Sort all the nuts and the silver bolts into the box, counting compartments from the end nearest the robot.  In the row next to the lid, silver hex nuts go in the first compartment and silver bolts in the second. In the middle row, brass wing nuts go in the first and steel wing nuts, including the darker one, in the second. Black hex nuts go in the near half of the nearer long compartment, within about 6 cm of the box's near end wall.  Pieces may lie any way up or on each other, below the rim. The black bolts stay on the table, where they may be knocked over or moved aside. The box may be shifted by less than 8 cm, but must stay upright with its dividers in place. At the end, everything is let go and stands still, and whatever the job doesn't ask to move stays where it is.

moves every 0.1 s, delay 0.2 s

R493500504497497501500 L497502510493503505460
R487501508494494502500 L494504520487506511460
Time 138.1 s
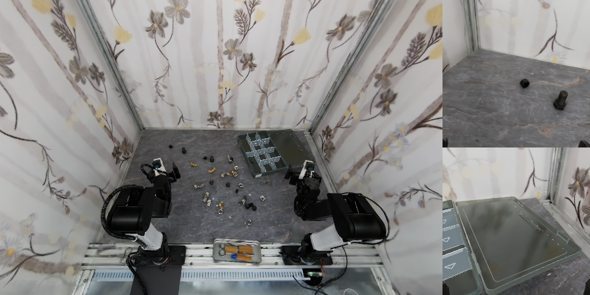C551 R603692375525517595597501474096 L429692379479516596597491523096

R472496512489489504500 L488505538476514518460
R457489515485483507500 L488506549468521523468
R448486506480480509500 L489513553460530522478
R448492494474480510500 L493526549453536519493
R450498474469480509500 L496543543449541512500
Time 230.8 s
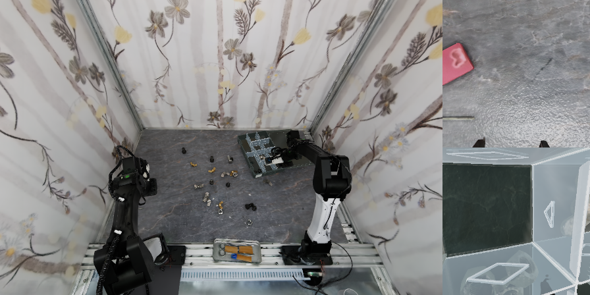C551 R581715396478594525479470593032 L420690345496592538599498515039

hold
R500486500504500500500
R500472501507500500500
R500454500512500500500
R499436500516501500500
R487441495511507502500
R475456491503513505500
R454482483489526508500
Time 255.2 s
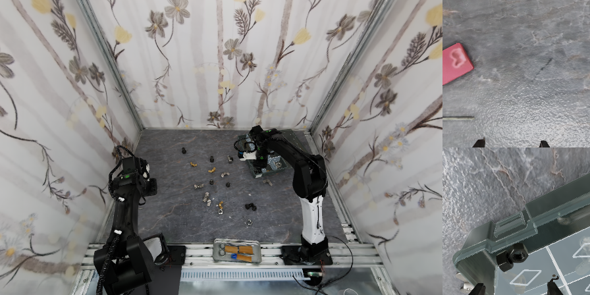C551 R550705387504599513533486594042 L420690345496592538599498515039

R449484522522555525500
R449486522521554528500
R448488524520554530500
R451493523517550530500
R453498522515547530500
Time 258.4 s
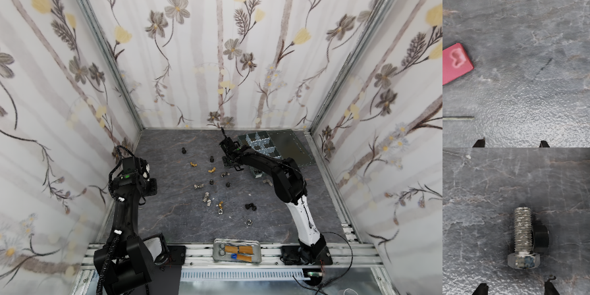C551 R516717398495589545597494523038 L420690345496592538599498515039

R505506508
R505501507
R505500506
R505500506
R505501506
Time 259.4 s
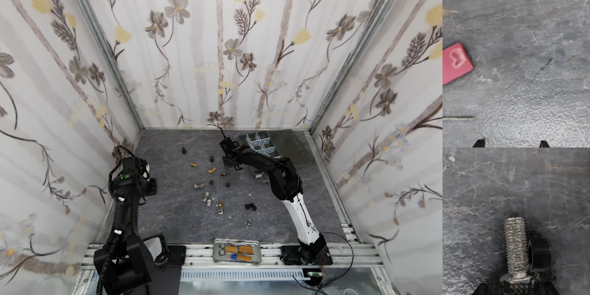C551 R517721402496589545597493523038 L420690345496592538599498515039

R499502498
R499502498
R499501498
R499501498
R499500498
hold
R500500499500500500462
R500500499500500500462
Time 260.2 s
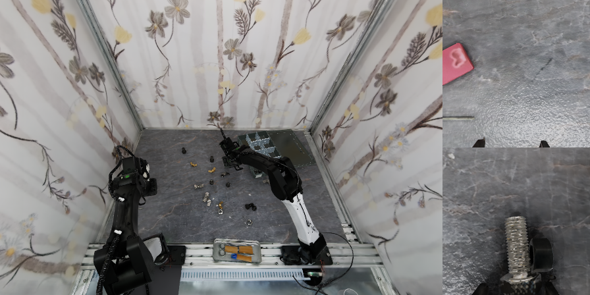C551 R517721402496590544597493524038 L420690345496592538599498515039

R500500500500500500475
R500500500500500500474
R500500500500500500475
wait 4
R500485499502500502490
R500470499504500503490
R507450501505504508490
R514430502506508513490
R533422508501521521490
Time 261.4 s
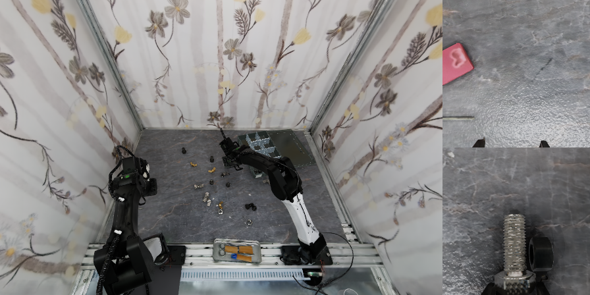C551 R517721401496590544597493524027 L420690345496592538599498515039

R551423516497533527490
R566442518490542530490
R569459516484546531490
R563469511481546531490
R556472508481546532490
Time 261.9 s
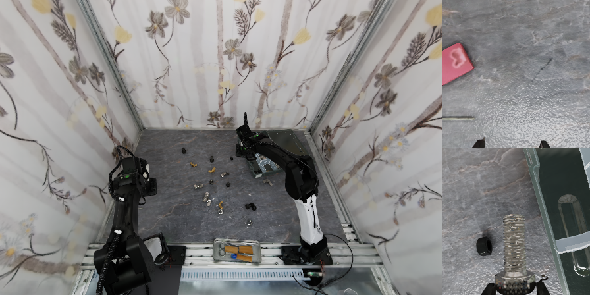C551 R535704405489591541598516491027 L420690345496592538599498515039

R552477507481546532490
R552486505479547531490
R550493505478545530490
R547497504478542529490
R534497501482533524490
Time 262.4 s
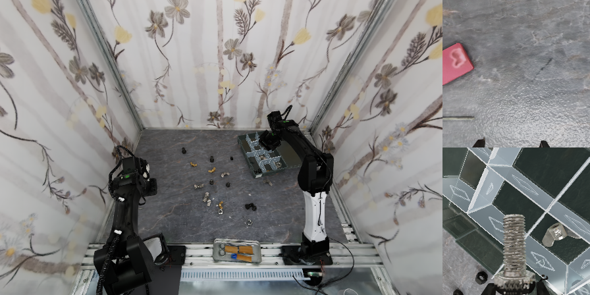C551 R562695411478592532563538432026 L420690345496592538599498515039

R522496498486525519500
R506498495490515513500
R496499494493507508500
R500500500500500500500
R500500500500500500500
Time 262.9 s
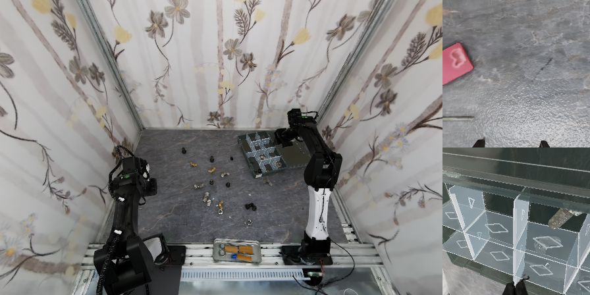C551 R577695413468591528523536410000 L420690345496592538599498515039

hold
hold
R500501500503492497529
R500502499505484494529
R500503499509470489518
R500504498512459485500
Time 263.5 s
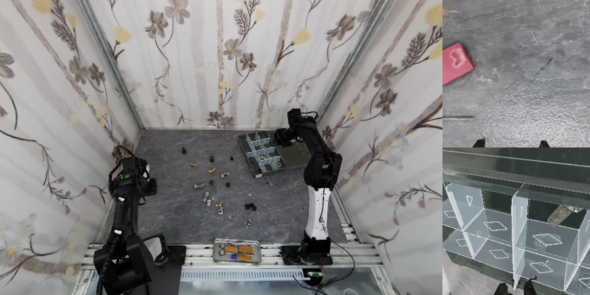C551 R576695413468591527525536410020 L420690345496592538599498515039

R500505497514451482500
R499506496514447481500
R498506495514444481500
R498506496514443481500
R498506495513443481500
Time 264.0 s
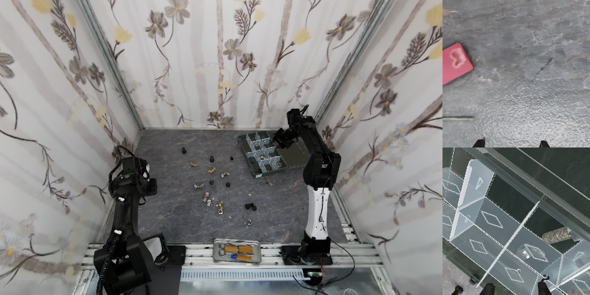C551 R577696413470592526569540439029 L420690345496592538599498515039

R498506494513442481500
R498506494513442482500
R498505494512441482500
R498505495512441483500
R498506495511441483500
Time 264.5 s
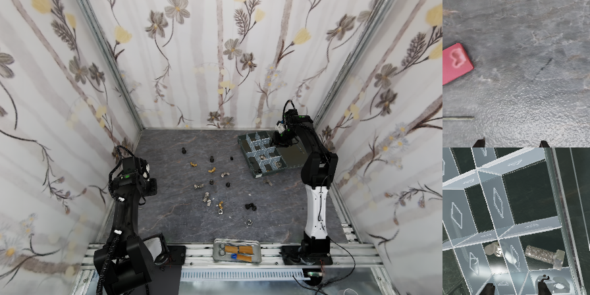C551 R577698412473594521596527504029 L420690345496592538599498515039

R498507492510441484500
R498507492510441484500
R498506492509441485500
R498506493509441485500
R498507493508440485500
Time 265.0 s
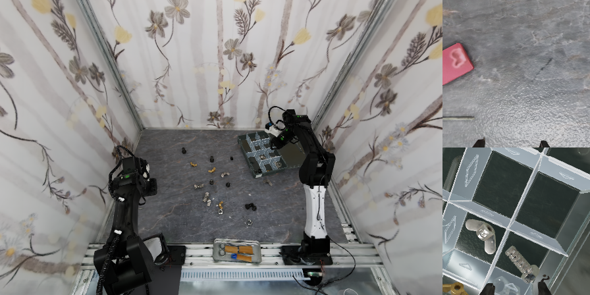C551 R577699412478596518568502573029 L420690345496592538599498515040

R498508492507440485500
R498507492506444487500
R498507491505449488500
R498506490503458490500
R498506491502465492500
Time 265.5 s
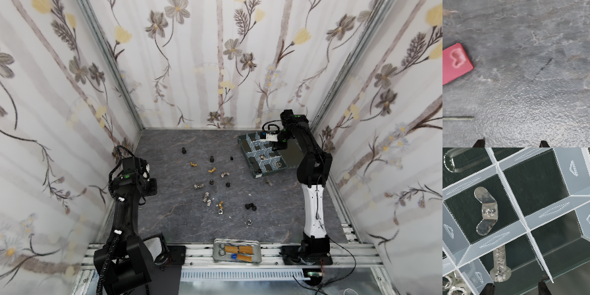C551 R577701412481597516513486598029 L420690345496592538599498515040

R498505491499476494500
R499505491498485496500
R499505492497492498500
R499505491496496499500
R498505491496497499500
